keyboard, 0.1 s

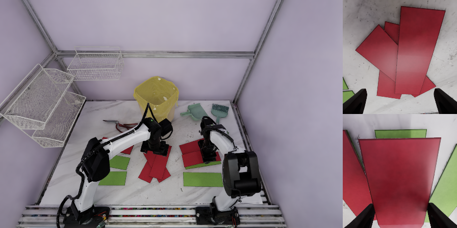R 192 842 386, 0 100 -1, 15 -1 -99, 73. L -78 817 387, -1 100 -2, 98 1 -19, 89. Camera 905, 1 78 63, 100 -1 0

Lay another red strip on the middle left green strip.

R> x5 L> d4 f7 w2 x1
